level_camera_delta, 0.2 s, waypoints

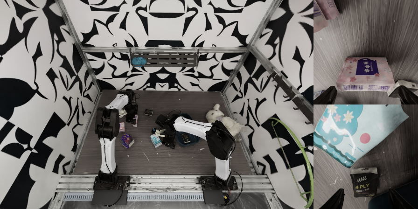R 91 840 364, 0 100 1, 30 -1 96, 62. L -149 836 536, 21 98 -2, 3 1 100, 86. Camera 897, 1 78 62, 100 -1 0

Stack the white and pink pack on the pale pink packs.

R501520499499500499499 L502526503502502500501
